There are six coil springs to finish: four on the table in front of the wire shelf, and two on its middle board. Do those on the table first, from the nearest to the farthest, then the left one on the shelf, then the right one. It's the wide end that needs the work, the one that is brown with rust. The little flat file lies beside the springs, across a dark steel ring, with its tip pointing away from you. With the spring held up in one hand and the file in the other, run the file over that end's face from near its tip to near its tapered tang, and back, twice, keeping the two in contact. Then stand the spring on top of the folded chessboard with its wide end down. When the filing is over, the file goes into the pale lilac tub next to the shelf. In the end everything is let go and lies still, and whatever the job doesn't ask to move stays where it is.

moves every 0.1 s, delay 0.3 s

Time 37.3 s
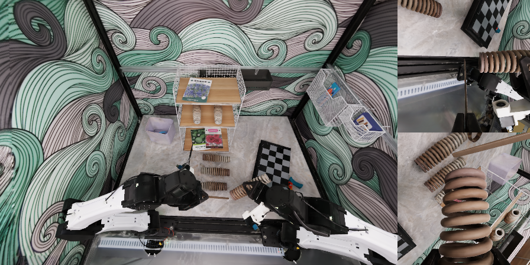C551 R544658308454563563431430519048 L505649298569571514570430516003

L511494502
L511488502
L509491502
L505495501
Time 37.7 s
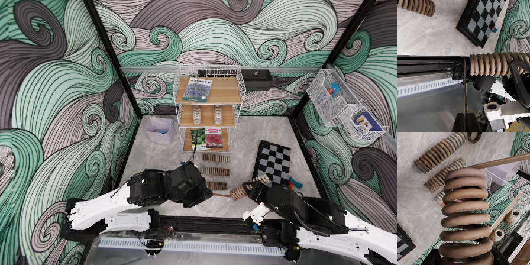C551 R544658308454563563431430519048 L508647299569571512569430517003

L503496501
L502495501
L503495501
L503495501
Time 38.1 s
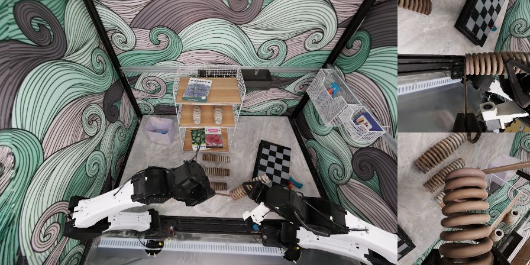C551 R544657308454563563431430519048 L510646299568572511570431517003

L503496501
L503496501
L503496501
L503496501
L503496501
